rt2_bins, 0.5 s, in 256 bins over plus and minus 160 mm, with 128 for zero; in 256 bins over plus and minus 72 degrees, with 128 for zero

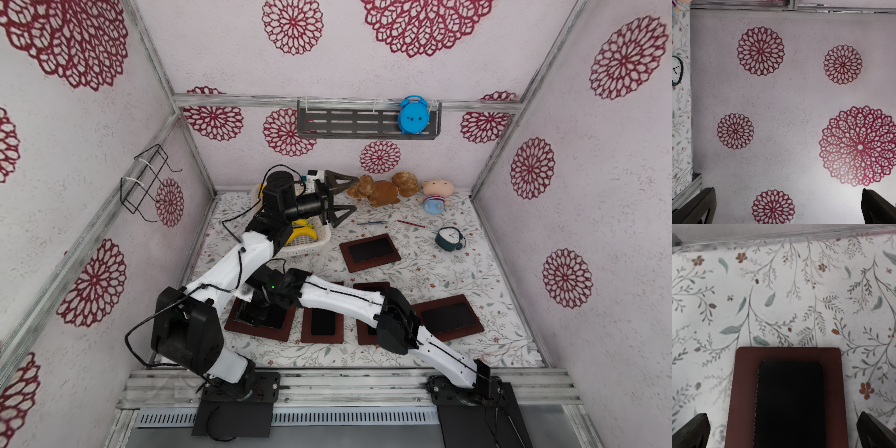R 198 318 101, 10 66 -74, 99 -13 2, 91. L 361 24 388, 34 -94 0, 2 1 100, 92. Camera -135 67 876, 64 -1 -77, 1 -100 2

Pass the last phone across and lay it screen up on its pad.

0 126 129 127 128 128 128 0 128 128 128 128 128 128 0
